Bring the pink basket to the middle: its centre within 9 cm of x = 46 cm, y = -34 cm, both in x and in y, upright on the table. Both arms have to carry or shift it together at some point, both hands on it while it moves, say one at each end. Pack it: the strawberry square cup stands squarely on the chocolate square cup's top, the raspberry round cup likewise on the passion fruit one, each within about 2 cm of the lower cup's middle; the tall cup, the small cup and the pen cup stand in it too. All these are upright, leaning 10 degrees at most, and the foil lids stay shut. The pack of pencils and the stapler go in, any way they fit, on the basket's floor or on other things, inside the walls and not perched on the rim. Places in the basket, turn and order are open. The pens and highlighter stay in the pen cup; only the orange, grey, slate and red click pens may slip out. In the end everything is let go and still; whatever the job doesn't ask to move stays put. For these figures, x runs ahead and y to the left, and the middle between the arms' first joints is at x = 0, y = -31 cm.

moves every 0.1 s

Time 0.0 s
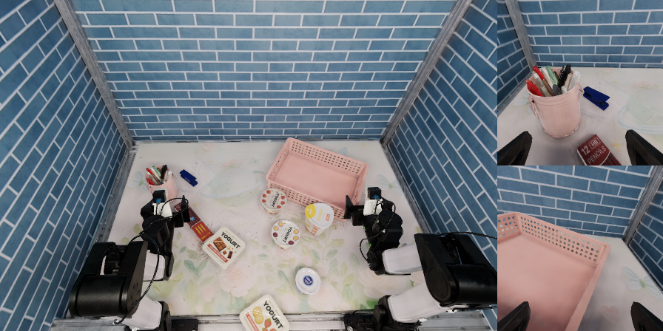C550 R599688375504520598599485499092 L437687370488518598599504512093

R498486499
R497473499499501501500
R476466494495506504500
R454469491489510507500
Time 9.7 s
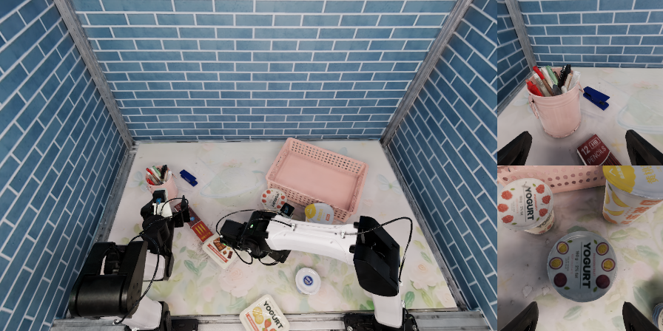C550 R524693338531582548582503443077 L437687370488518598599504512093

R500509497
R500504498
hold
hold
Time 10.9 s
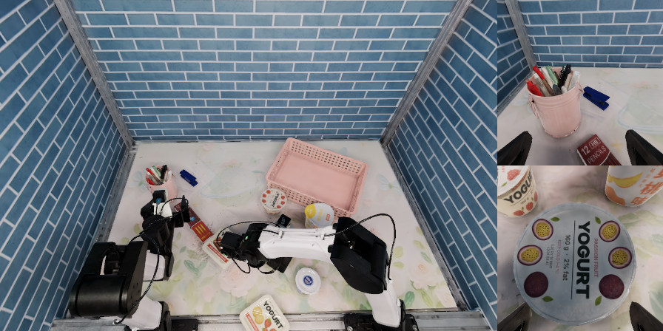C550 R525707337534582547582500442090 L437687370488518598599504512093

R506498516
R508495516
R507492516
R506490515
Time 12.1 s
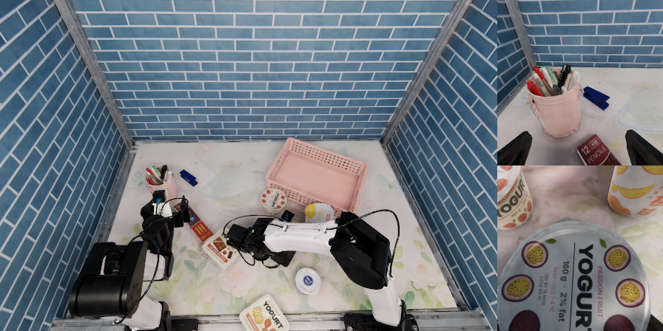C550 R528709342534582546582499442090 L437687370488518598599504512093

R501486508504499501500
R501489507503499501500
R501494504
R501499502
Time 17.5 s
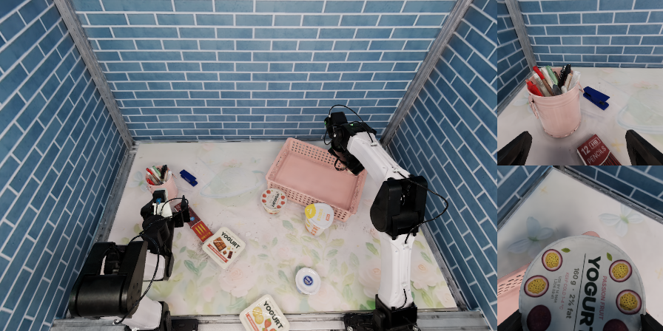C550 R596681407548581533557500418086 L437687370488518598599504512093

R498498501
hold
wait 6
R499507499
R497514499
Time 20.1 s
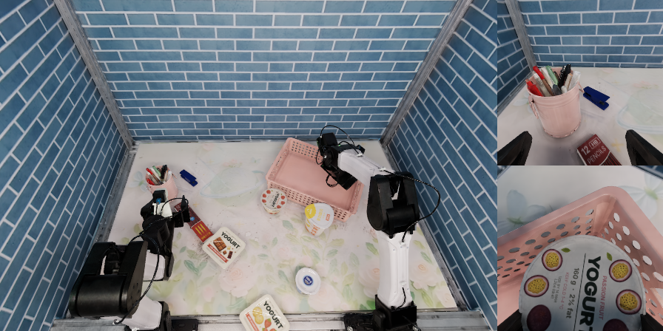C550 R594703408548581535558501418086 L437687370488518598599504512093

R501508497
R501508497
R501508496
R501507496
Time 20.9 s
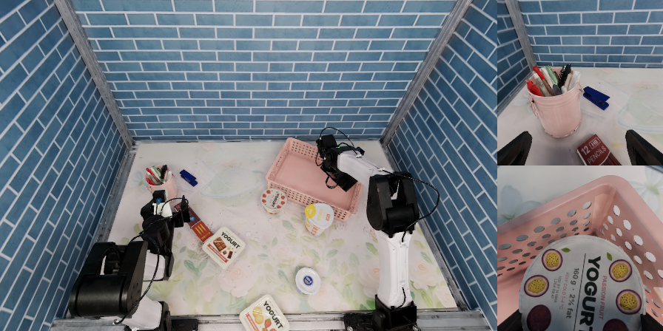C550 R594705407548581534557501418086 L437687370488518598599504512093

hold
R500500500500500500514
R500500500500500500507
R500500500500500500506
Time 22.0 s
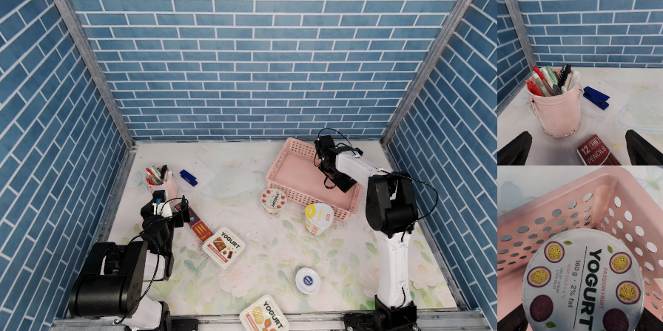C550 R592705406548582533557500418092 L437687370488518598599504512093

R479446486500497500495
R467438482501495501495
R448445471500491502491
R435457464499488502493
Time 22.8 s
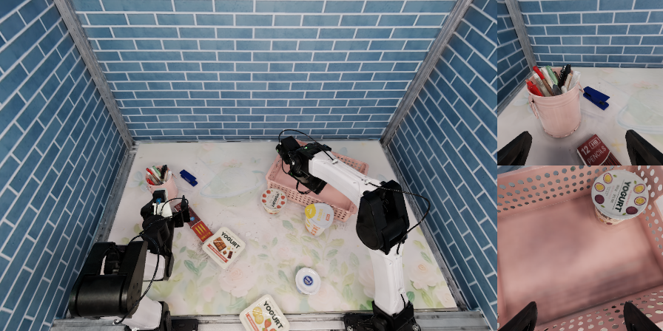C550 R559688392538583540573500432079 L437687370488518598599504512093

R434494459497489504500
R433498460497489505500
R434504462497489505500
R436511465496489504500
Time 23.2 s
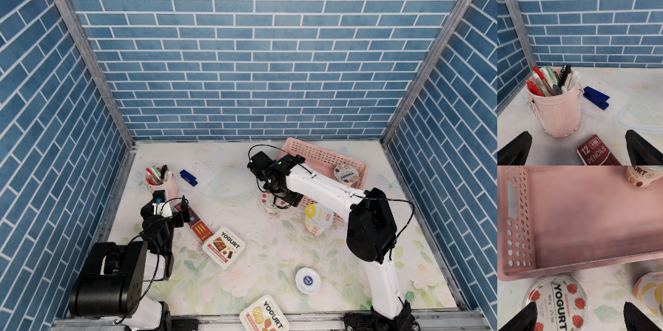C550 R533688378527585545583502445079 L437687370488518598599504512093

R448517471495492503500
R459519476495493502500
R478512485496497501500
R490503492497499501500
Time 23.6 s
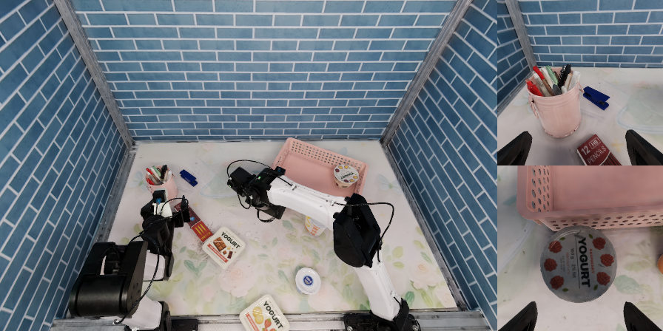C550 R521694371523587544588501452079 L437687370488518598599504512093

R496498498
R499498498
R500500497
R501501496
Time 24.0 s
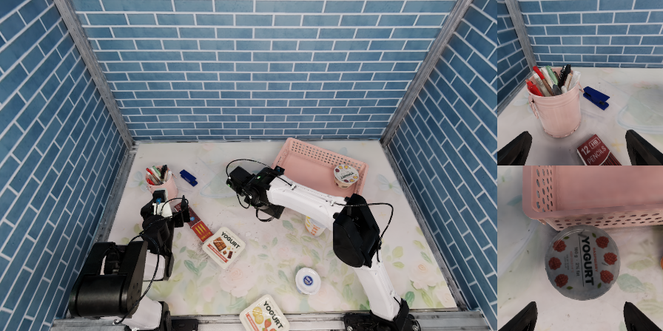C550 R520694371522587544587503451079 L437687370488518598599504512093

R501501497
R500500498
hold
hold
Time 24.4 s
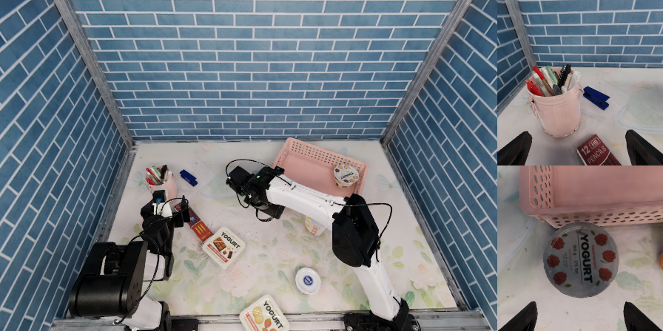C550 R520694370522588543587501451079 L437687370488518598599504512093

hold
hold
hold
R500513501501500500511
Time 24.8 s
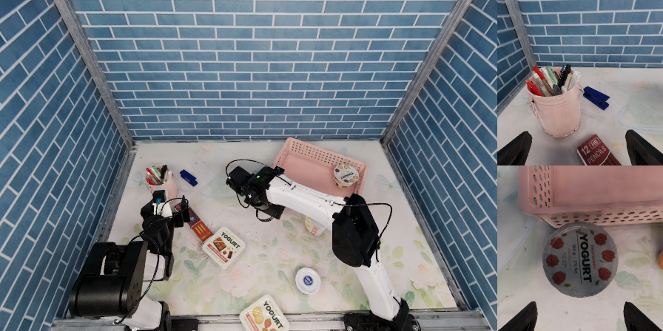C550 R520694370522588542587501451079 L437687370488518598599504512093

R500526501501500500511
R500537502500500500507
R499538503
R496531504
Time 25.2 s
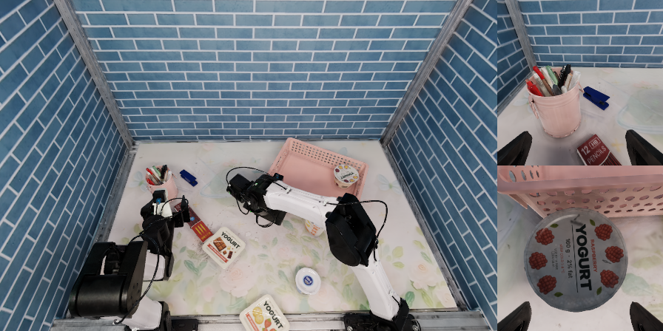C550 R521703369524588541587499452090 L437687370488518598599504512093

R500518509
R503507513502500502500
R506501516
R508501515
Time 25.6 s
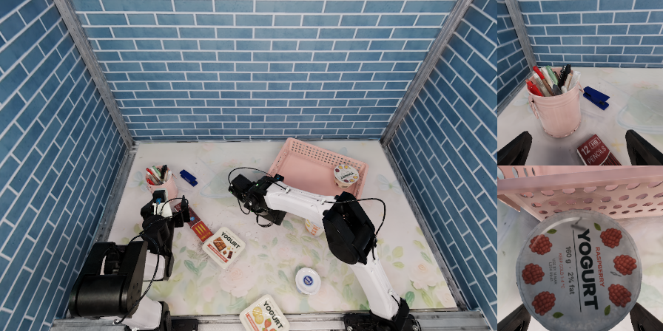C550 R521706372523588542587501450090 L437687370488518598599504512093

R506501512
R504500511
R503500511
R504499512
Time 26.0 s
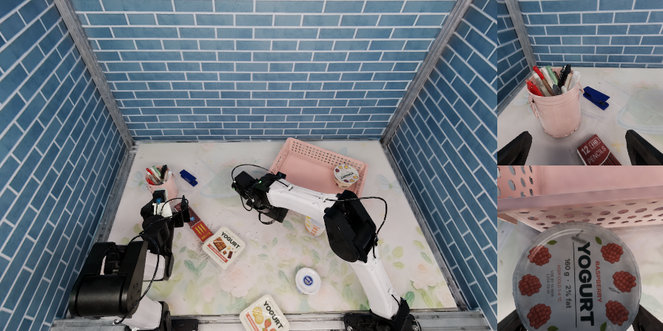C550 R523706374523588542587501450090 L437687370488518598599504512093

R503499511
R502499509
R501499506
R500500505
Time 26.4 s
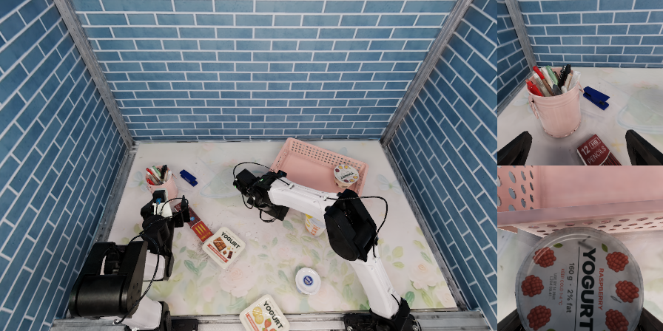C550 R524706376523588542587501450090 L437687370488518598599504512093

R500499505
R500499505
R500499505
R500499504
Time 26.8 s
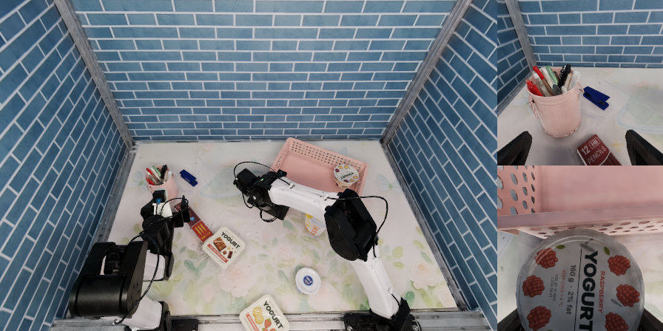C550 R524706377523588542587501451090 L437687370488518598599504512093

R500500502
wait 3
R501500501
R502500502
R502500503
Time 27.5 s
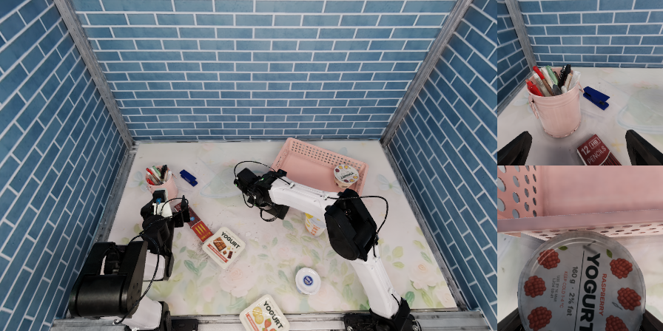C550 R524706377522588542588501452090 L437687370488518598599504512093

R502500503
R501500502500500500482
R501500501500500500482
R501500501500501500484
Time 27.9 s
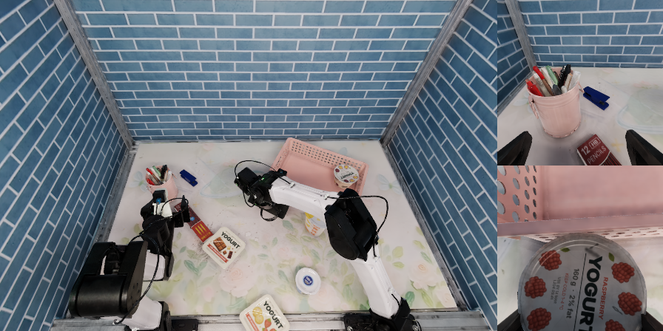C550 R524706378522588542588501452088 L437687370488518598599504512093

R501500501500501500486
R501500501500501500486
R501500501501501500486
R498487495
R495475489
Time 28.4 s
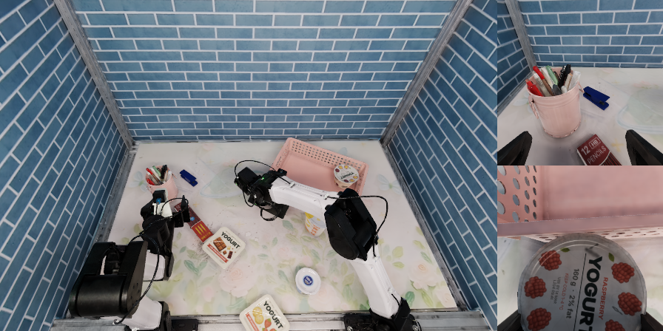C550 R524706378522588542588501452087 L437687370488518598599504512093

R494450488
R494428488
R497411489
R503405488
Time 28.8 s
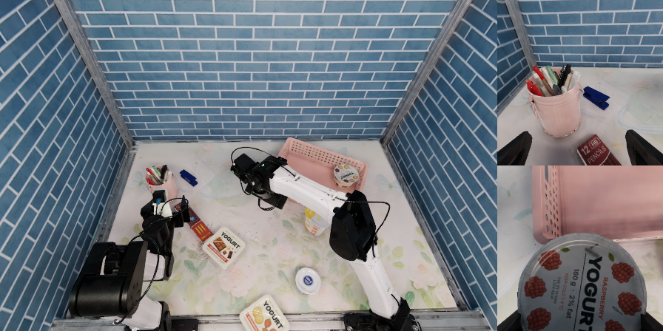C550 R521686378520588544587505451087 L437687370488518598599504512093

R533426486500499497490
R560453483497499494490
R583481481494497491490
R589480491498497495490
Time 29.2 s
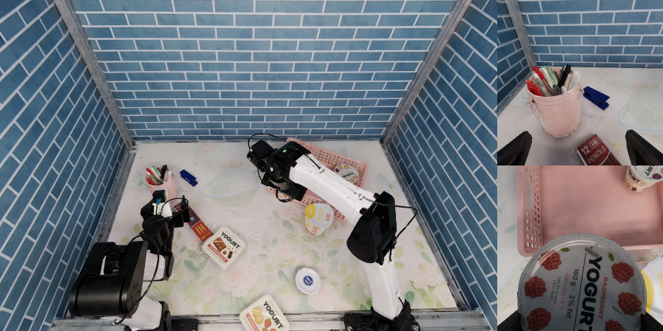C550 R539676374526589538586496450086 L437687370488518598599504512093

R582477504503496501490
R571478514507494504490
R562487527507492504490
R559496535506491503490
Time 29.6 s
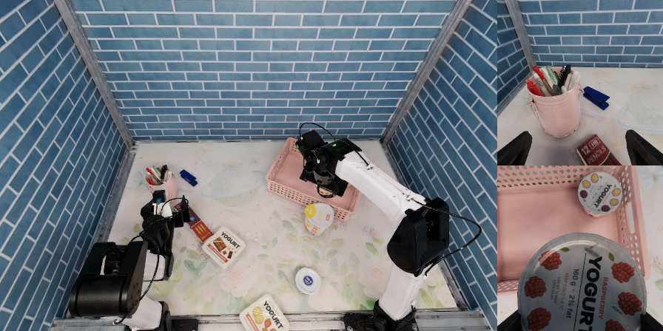C550 R564673377527589537585496448086 L437687370488518598599504512093

R553502545506490502490
R549504550506489502490
R543506554507489502490
R539511557505489502490
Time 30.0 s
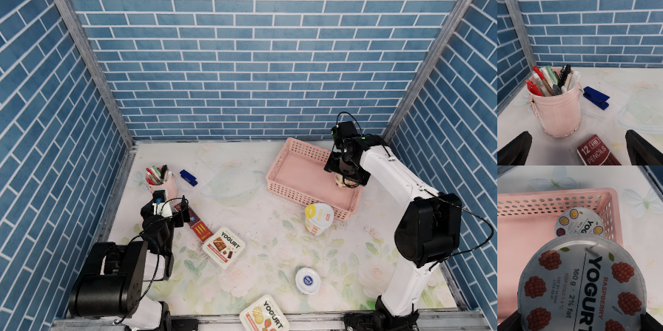C550 R588679392525590537586496450086 L437687370488518598599504512093

R529507553506490502490
R521499547508491502490
R506489532509492501490
R497484521508493501490
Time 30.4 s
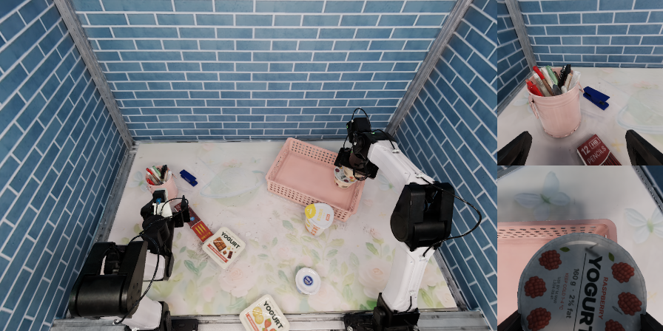C550 R598685402523590537588496453086 L437687370488518598599504512093

R491483515508494502490
R490484512507495502490
R491486511507496502490
R491486511507497501490
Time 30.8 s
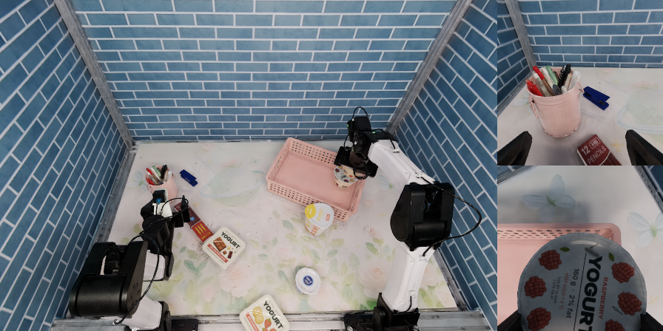C550 R597684403522590539590498455086 L437687370488518598599504512093

R493486510506498501490
R494487507505499501490
R495490504504499501490
R497495501
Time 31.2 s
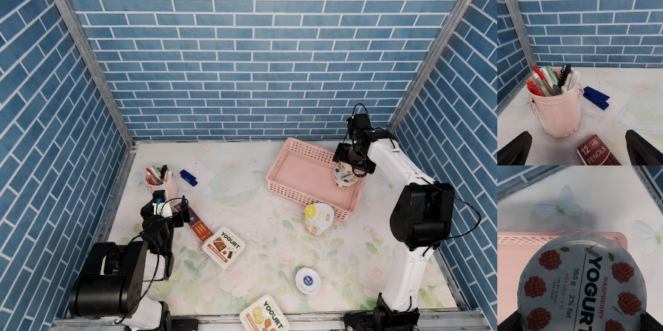C550 R596682406520588543590500457086 L437687370488518598599504512093

R499497499
R501497498
R501497497
R501497497
R501497497
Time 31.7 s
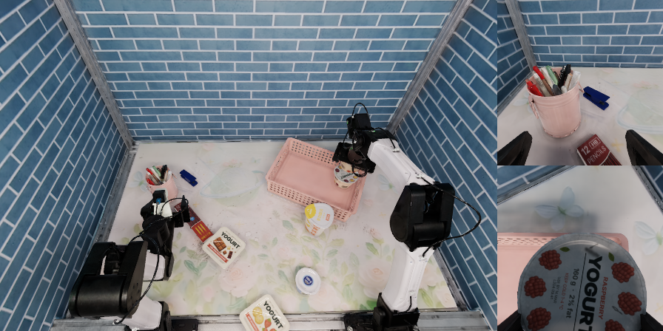C550 R596681406520588544590501457086 L437687370488518598599504512093

R501498497
R501501497
R500503498
R500504499
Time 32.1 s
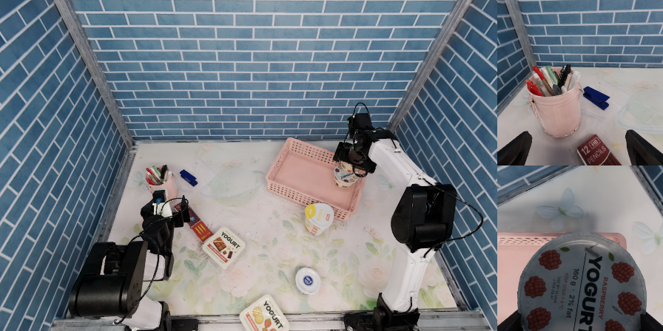C550 R596680406520588544590501457086 L437687370488518598599504512093

R500502500
R500502500
R500502500
R500502500
R500502500
R500502500
R500511500
R500517500
R500522501
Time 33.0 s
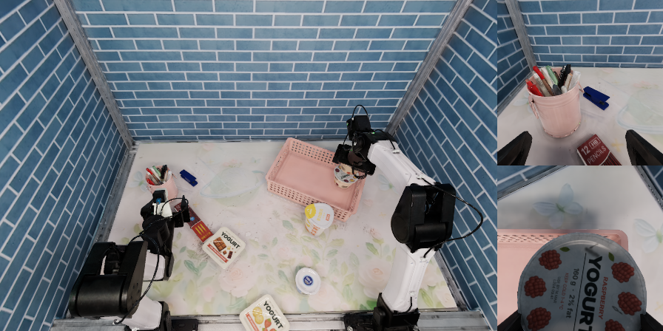C550 R596682405520588543590501457086 L437687370488518598599504512093

R500518503
R500513506
R500512506
R500512506
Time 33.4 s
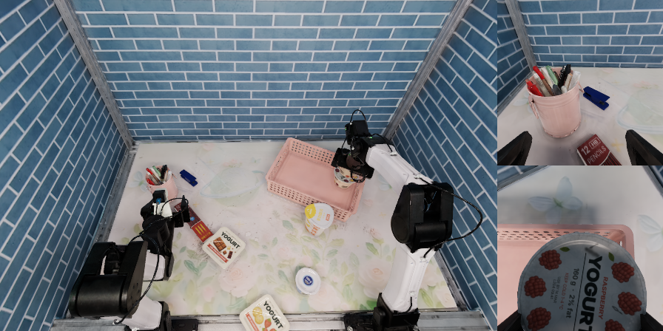C550 R596687405520588543590500457086 L437687370488518598599504512093

R500513505
R500513505
R500514504
R500512503
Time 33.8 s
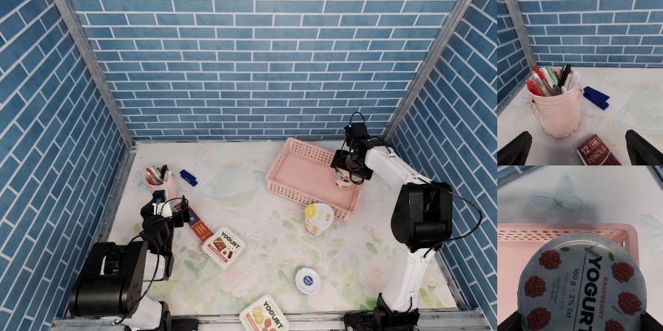C550 R596689405520588544590501457086 L437687370488518598599504512093

R500509504
R500507504
R500507503
R500508503
